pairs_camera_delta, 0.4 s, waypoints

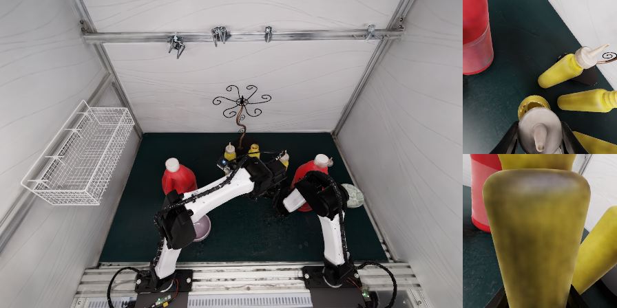R 35 142 924, -94 -17 28, 26 -91 33, 49. L 16 84 781, -36 -7 93, 61 -78 17, 42. Camera 880, 0 -64 -76

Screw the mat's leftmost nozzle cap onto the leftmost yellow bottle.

R: position x=+0 y=+0 z=+0 rotation rx=+0.0 ry=+0.0 rz=+0.0 grip=-6 | L: position x=-9 y=+0 z=-13 rotation rx=+0.5 ry=-1.3 rz=+1.7 grip=-3
